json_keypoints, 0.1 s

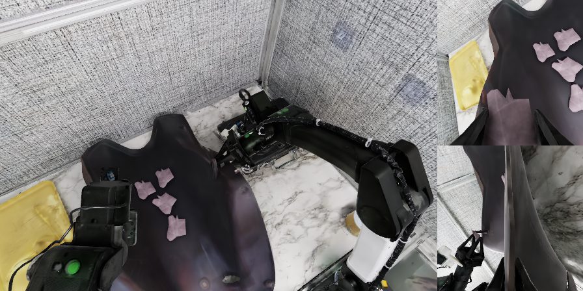R 414 -148 179, 16 87 -47, -47 -35 -81, 11. L 394 137 234, 62 13 -77, -29 -87 -39, 52. Camera 152 -2 752, 46 -27 -85, -51 -86 -1
{"right": {"points": [394.8, -252.1, 235.7, 421.3, -142.6, 191.6, 406.9, -153.5, 166.6]}, "left": {"points": [319.9, 120.6, 327.0, 383.9, 105.4, 220.4, 404.9, 168.1, 248.2]}}

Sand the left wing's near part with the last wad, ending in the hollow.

{"right": {"points": [394.9, -251.8, 235.8, 419.2, -144.0, 187.9, 409.3, -151.5, 170.7]}, "left": {"points": [287.7, 106.5, 331.4, 358.9, 106.9, 233.5, 369.3, 133.3, 246.1]}}
